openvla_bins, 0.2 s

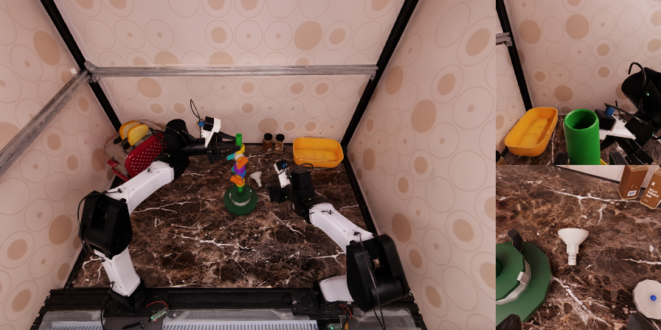R 114 77 889, -35 -19 92, 91 -30 29, 75. L -39 -68 738, 100 -8 2, 8 81 -58, 27. Camera 878, 1 -64 -77

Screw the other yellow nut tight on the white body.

122 123 149 114 135 127 219 128 128 128 128 128 128 74
